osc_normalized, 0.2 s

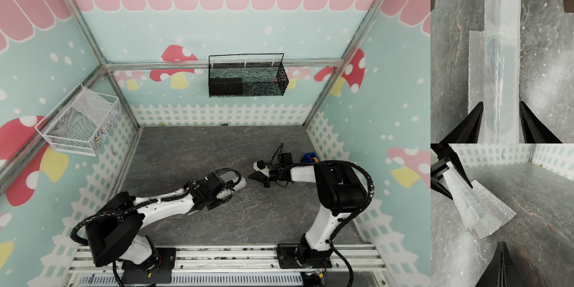R 339 -141 40, 16 89 -42, 98 -19 -2, 0. L 245 43 46, 43 -27 -86, -85 -44 -29, 57. Camera -58 45 796, 63 0 -77, -1 -100 0

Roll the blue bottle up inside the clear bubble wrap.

[0.000, 0.000, 0.000, 0.000, 0.000, 0.000, 1.00, 0.024, 0.002, 0.014, -0.097, 0.224, 0.002, 0.11]
